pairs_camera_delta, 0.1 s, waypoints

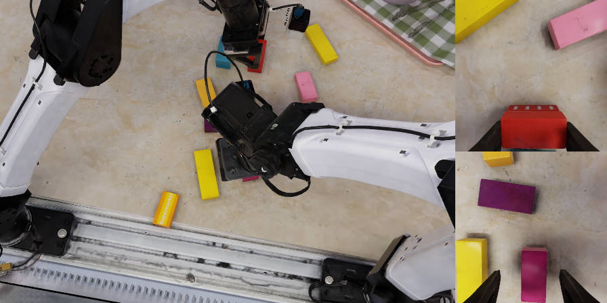R 31 9 742, -14 6 99, 97 -17 15, 61. L 55 -196 832, 32 43 85, -18 90 -39, 59. Camera 717, 1 -40 -92

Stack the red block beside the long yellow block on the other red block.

R: position x=+6 y=+8 z=+14 rotation rx=+0.1 ry=+2.5 rz=-0.6 grip=+1 | L: position x=+0 y=+0 z=-1 rotation rx=+0.4 ry=+0.7 rz=-0.5 grip=-12
